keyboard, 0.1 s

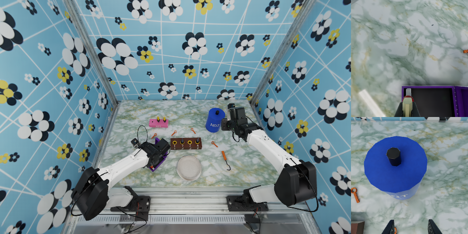R 298 695 513, -1 70 71, 100 0 1, 36. L -190 773 340, -46 77 44, 68 -1 73, 8. Camera 884, 0 78 62, 100 1 0

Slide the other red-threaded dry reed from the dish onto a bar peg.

L> f1 x8
